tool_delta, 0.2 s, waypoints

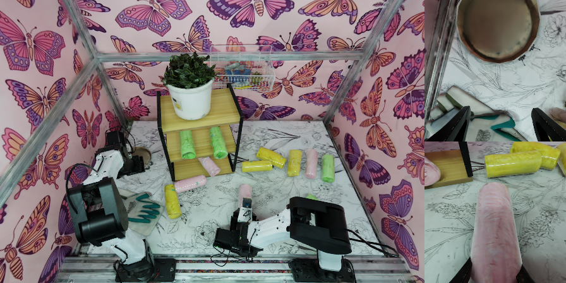R 121 836 334, 14 48 87, 99 -2 -15, 38. L -348 760 480, -10 93 34, 95 0 30, 69. Camera 867, -1 77 64, 100 1 0

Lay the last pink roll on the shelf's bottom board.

R548512501510499497462 L500500500500500500501
